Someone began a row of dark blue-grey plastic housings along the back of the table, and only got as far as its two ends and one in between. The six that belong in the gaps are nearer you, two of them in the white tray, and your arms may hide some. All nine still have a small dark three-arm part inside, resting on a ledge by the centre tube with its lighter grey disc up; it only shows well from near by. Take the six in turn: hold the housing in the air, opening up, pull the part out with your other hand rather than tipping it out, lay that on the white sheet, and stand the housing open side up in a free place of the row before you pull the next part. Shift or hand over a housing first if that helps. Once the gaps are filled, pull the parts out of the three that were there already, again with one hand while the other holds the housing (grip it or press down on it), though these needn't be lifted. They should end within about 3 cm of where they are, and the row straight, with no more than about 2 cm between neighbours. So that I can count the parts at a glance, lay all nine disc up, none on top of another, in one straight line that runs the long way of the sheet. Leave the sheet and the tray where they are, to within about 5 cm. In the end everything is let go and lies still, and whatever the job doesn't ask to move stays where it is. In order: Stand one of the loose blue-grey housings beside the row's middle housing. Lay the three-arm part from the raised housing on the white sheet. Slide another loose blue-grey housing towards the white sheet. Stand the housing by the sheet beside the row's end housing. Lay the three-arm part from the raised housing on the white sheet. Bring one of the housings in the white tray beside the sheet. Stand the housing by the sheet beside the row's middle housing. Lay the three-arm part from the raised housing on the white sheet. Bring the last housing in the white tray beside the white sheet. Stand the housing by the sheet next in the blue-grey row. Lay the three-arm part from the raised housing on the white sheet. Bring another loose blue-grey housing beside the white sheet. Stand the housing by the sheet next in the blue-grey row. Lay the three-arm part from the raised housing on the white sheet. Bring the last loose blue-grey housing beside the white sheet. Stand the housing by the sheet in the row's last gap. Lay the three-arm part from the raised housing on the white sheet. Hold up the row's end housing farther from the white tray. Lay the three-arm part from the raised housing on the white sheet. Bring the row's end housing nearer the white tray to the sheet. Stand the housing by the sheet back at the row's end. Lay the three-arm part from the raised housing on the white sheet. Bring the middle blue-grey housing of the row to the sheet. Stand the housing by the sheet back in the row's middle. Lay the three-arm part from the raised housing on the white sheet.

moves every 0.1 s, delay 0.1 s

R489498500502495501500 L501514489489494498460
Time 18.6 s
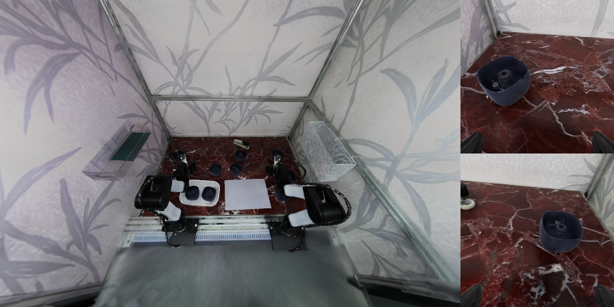C550 R584686386512537592599485493093 L424691389477537590597503524094

R477496499504489503500 L503528478478488496460
R457498494506480505500 L515524469469481495460
R438497490509472506500 L525512466465477494468
R423500485509466507500 L537498466463474492477
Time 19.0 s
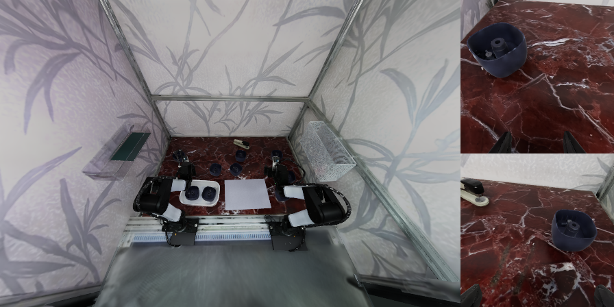C550 R578688384501537593599488504093 L430697385474556579596504529037

R416501483509463508500 L541495461460471490493
R415502481508462509500 L546497459457471488500
R415502479507461510500 L553499458455471486500
R422503479506465509500 L557499457454472483500
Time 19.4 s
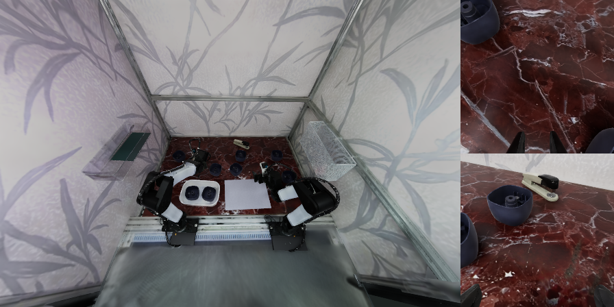C550 R553695377465536587592495539093 L450690385474579555590500543023

R428503480505468508500 L559497457455473480500
R445498488505476507500 L556497457456475479500
R460493497505483506500 L558496460458476478500
R477488503506491505500 L556495465463480478500
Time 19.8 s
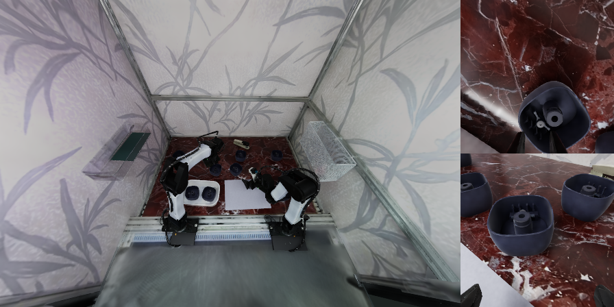C550 R534702370440536571577501564093 L473687384488597520579497561023

R486489504505495503500 L553495470467483479500
R491490504505497502500 L536496477476488486500
R493491504504498502500 L523498483483492492500
R493491504504498502500 L509500483488495497500
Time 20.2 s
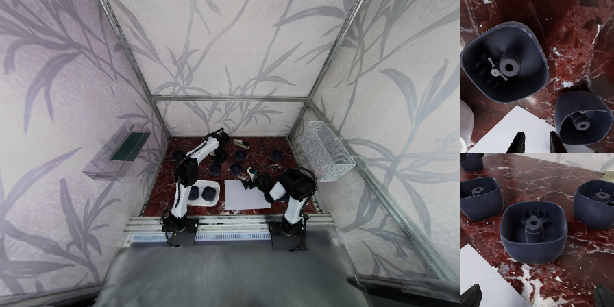C550 R531701370436534569574502567093 L490686383510600499569494572023

R493491504504498502500 L502500484491497500500
R493491504504498502500 L498500485492498502500
R494492504504498502500 L497500486493499503500
R496495502503499501500 L496500487493499503500
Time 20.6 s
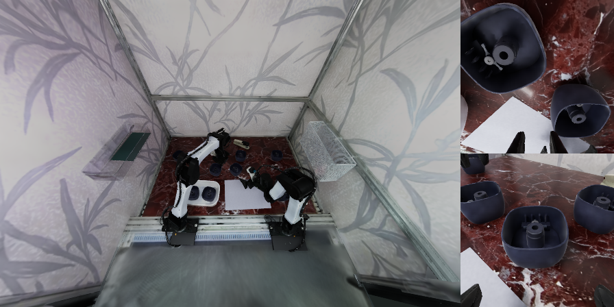C550 R530700371435532569573501568093 L492686382513599496567494574023

R498498501 L496501488493500503500
L497501489494500502500
L497501492496500502500
L498501494
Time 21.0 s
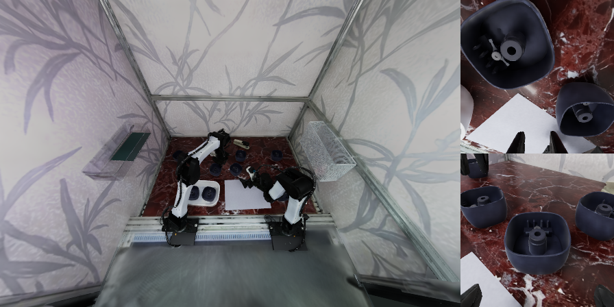C550 R529699371434530569572501569093 L492686380511599492567499574023

L499500497
hold
hold
hold
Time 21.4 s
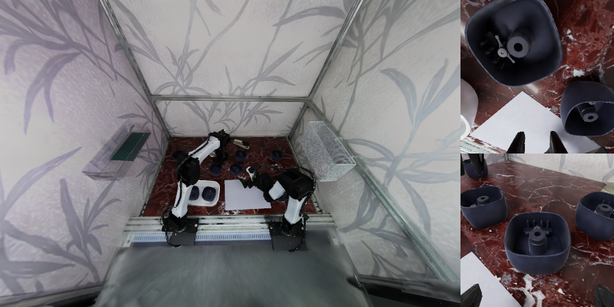C550 R529699371434530569572500569093 L492686379511599490567500574023

hold
R499501503
R497502505499502499500
R490505511
R485509515498503499500
R483515518497503499500
R484517519496503498500
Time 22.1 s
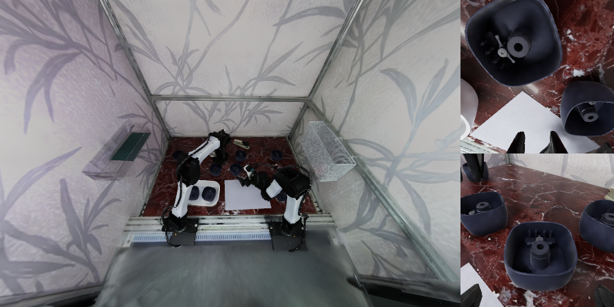C550 R524699375434529569572499570093 L492686379511599490567500574023

R486516518496502499500
R487513518495502499500
R489511516495502499500
R489510514496502499500
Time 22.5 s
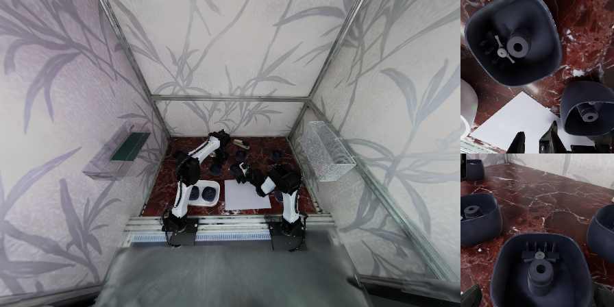C550 R518701382434529569572499570093 L492686379511599490567500574023

R493509510496502499500
R496509506496502499500
R500508503496502499500
R501507501496502499500
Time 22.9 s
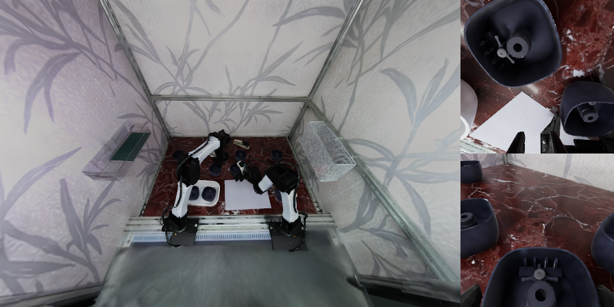C550 R515702385433528569572498570093 L492686379511599490567500574023

R502508500496502499500
R502508499496502499500
R502507500496502500500
R502507500496502500500
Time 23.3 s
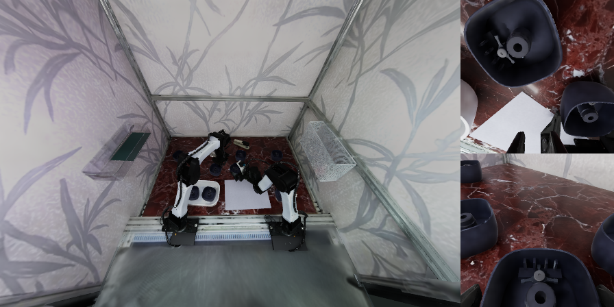C550 R515702385434529569572498570093 L492686379511599490567500574023

R502506500497502500500
R501504500
R501502500
hold
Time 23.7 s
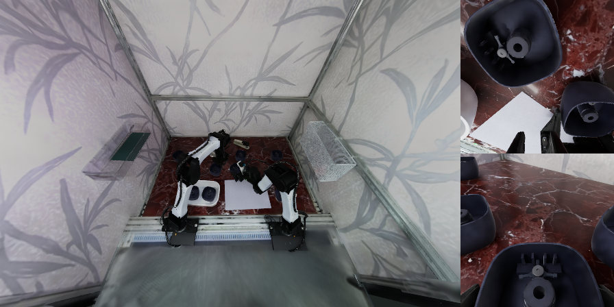C550 R515703385435531569573500568093 L492686379511599490567500574023

hold
hold
R500500500500500500494
R500500500500500500494
R500500500500500500487
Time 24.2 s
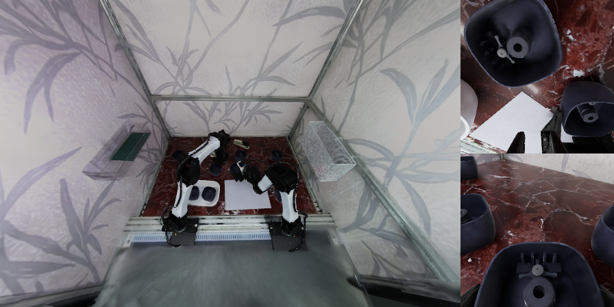C550 R515704385435531569573501568090 L492686379511599490567500574023

R500500500500499500487
R500500500500499500487
R500500500500499500494
R500500500500500500494
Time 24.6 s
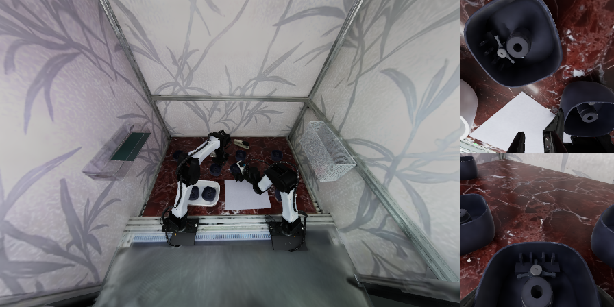C550 R515704385435531570573501568084 L492686379511599490567500574023

R501495499500500500494 L505500500499499500500
R502491499500500500504 L510499499498498501500
R498487491499498499500 L520499501
R494482484499497499500 L528502502
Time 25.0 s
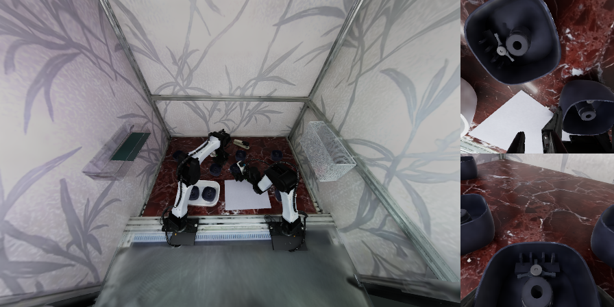C550 R515704385435531570573501568084 L493685379511599491566500575023

R487476474499494499500 L525507501498500501500
R480472468500492499500 L519510498497500501500
R481473472501493500500 L510508497
R485475479502495501500 L507506498
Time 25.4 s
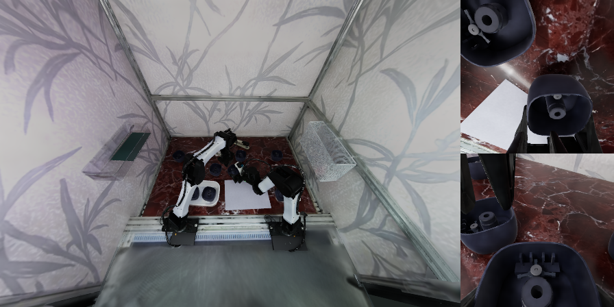C550 R510698378431534564569501573084 L501684380512599491567499574023

R494484487502498501500 L505506498
R500488493 L505506497
R503489496 L504506498
R503488498503500502500 L503506499
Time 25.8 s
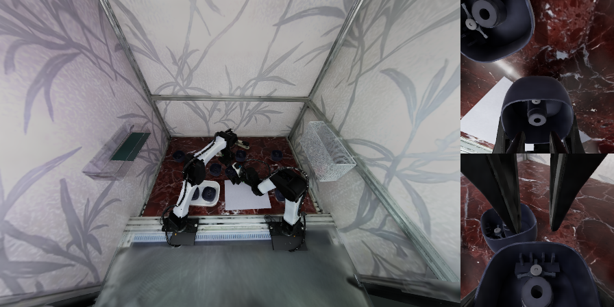C550 R507696375429534561566501575084 L502684379512599491566499575023

R502486498503500502500 L502507500
R502486498503500502500 L502507500
R502486498504501502500 L502506500
R502488499503501502500 L502506500
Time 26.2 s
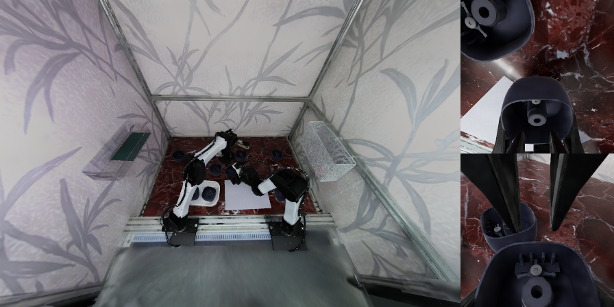C550 R507696374429534561566501575084 L502685379512599491566499575023

R500492500503500502500 L502504499
R499494500 L501502499
R499495500
R499497500
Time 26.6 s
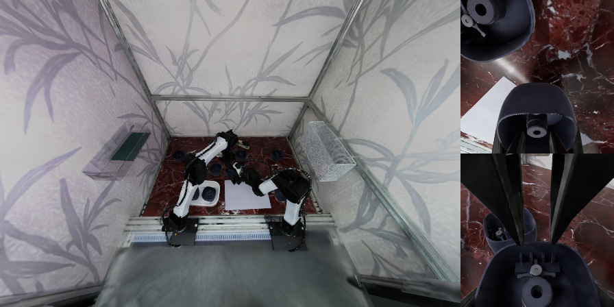C550 R508694374429532562566501575084 L503686379511599490566501575023

R499497501
R499498501
hold
hold
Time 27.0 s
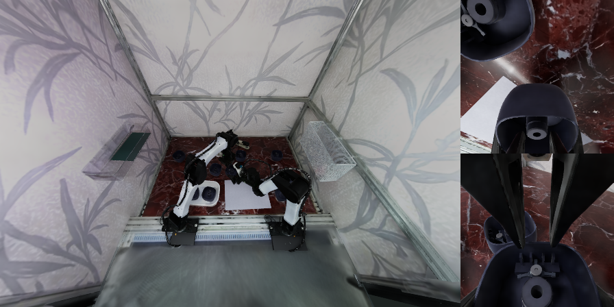C550 R508693374428531563566500575084 L503686379511599490566500575023

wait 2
L501501501501499500500
L503501502502498499500
L505505500502498499500
L507509498502497499500
L507512496
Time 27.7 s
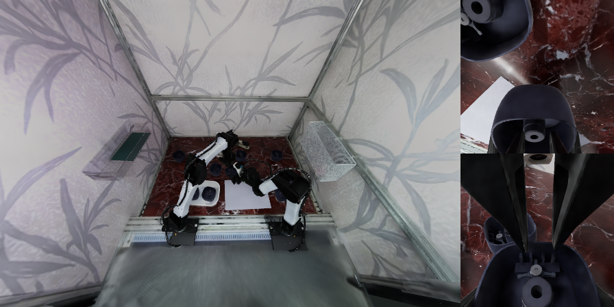C550 R508693374428531563566500575084 L503687379511599490565500576023

L507510498503498499500
L504507500503499499500
L502505501503499498500
L500503501503500498500
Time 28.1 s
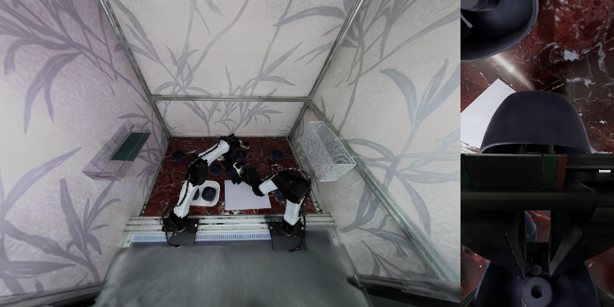C550 R508693374428531563566500575084 L505693377510599488564502577023

L499501500
L499497501503500499500
R499497501 L498495501503500500500
R499496501 L497494502503500500500
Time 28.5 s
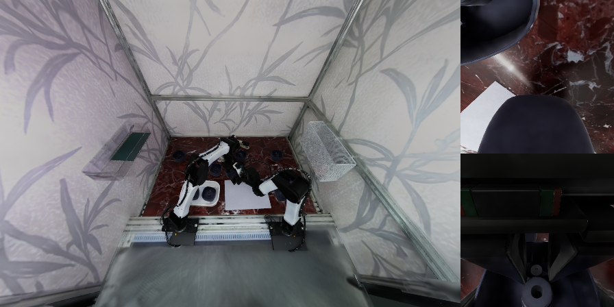C550 R508694374429533562566501575084 L505696376511599487564503577023

R499496501 L497494502503500500500
R499496501 L497494502503500500500
R499496501 L497494502503500500500
R499496501 L497494501503500500500
R499496501 L497494501503500500500
R499497501 L497494501
L498496501
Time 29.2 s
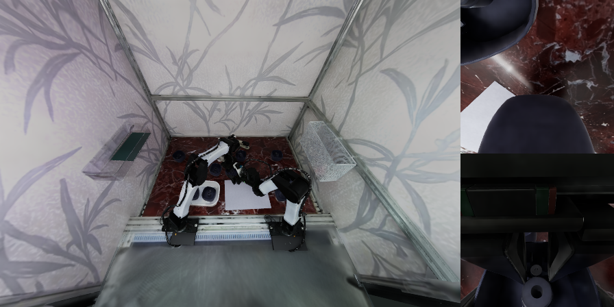C550 R508693374429531563566501575084 L505695377512599489564501577023

hold
R500502499
R500502499
R500502500
R500502499
R500502499
R500502500
R500502500
R500502500
R500502500
R501502500
R501502500
R501502500
R501502500
hold
R501502500
hold
L500500500500500500485
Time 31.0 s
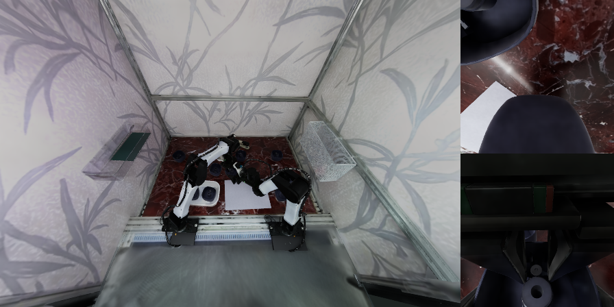C550 R507692374428530563566500575084 L505694377511599490564500577023

L500500500500500500485
L501500500500500499491
L503500500
L503500500
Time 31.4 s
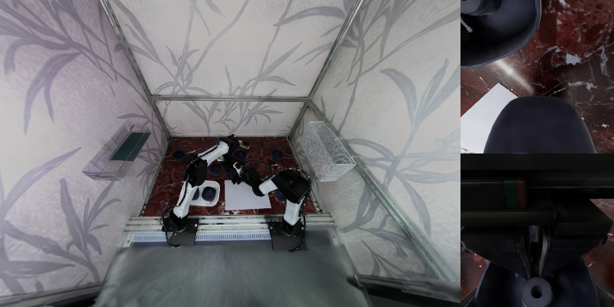C550 R508693374429531563566500575084 L504694377510599490564501577010

L503500500
L503500500
L502500500
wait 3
L501499499
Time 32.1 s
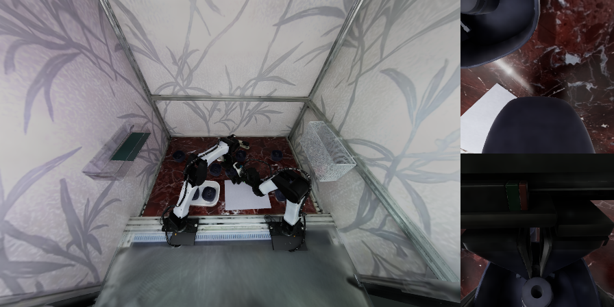C550 R508693374429531563566501575084 L504695377510599490564501577010

L501499499
hold
hold
hold
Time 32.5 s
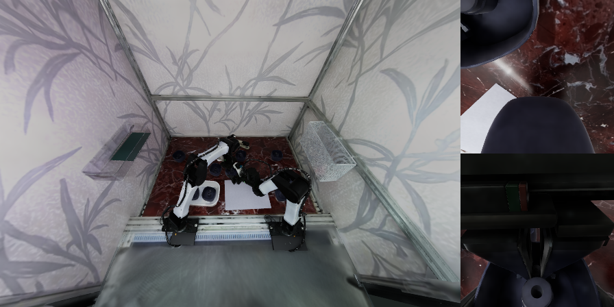C550 R508693374429531563566501575084 L504695377511599491564500577010

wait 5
L499496498499500501500
L497494496498500502500
R499501500 L496486495497500502500
L496479494497500502500
R500504501 L497475496
R501506501 L497476498499500502500
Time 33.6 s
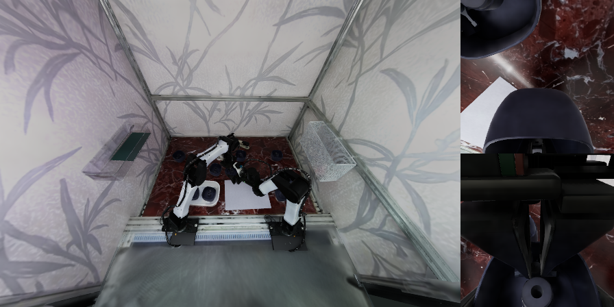C550 R507692374428530563566500576084 L504689376512599489564501577010

R504505500500501499500 L496483502
R508502499500501500500 L494492505501500502500
R515502493500502500500 L492500507
R523506487499503499500 L491505508500501503500
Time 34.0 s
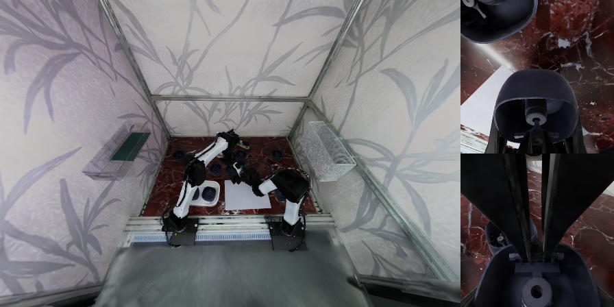C550 R507692374428528563566500575084 L505683376513599490564499577010

R535507493497509498500 L490504510501505502500
R543500504498514498500 L489503511503509502500
R550490524500523499500 L492506503504523501500
R557488537499530499500 L494510494505536501500
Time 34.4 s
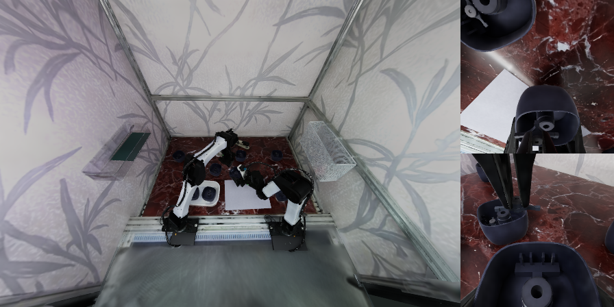C550 R516695373433532567571500571084 L503683377513599490568498573010

R561492546498535500500 L495515481505551502500
R563495551498537500500 L497516475506562501500
R561499554499538500500 L501515470506569501500
R560505554498538500500 L501515470507572501500
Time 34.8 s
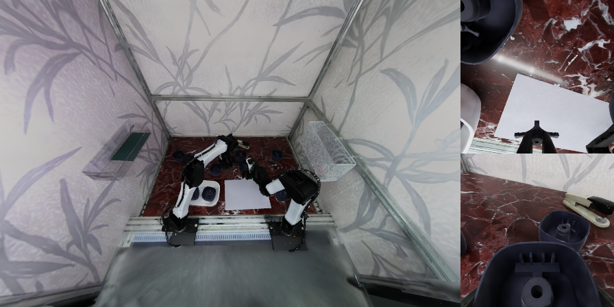C550 R533690387457529586589499545084 L501688369508598484593498536010

R556519547496534500500 L500516471508572501500
R552526541495531499500 L498517473508572501500
R540524529495524499500 L499517474508572500500
R529518521496517499500 L500517476508572500500
